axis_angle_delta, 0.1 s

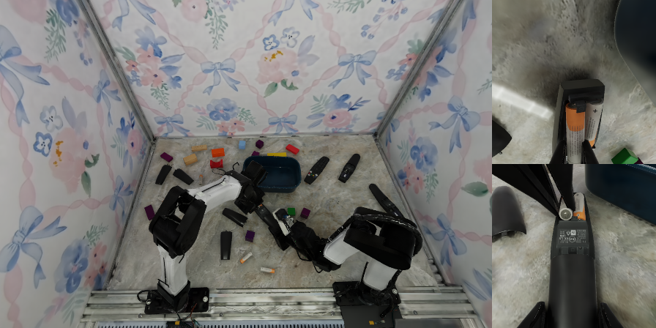R 237 -39 15, 70 51 -50, 59 -80 0, 39. L 317 35 42, 17 -26 -95, 61 -73 30, 13. Camera -118 68 882, 61 0 -80, -3 -100 -2

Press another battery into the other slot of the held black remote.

right rotation: -0.31 0.32 -0.89 0.1; gripper: 0.0
left position: 1.0 1.3 -0.6; rotation: 0.69 -0.70 0.20 9.1; gripper: 0.0
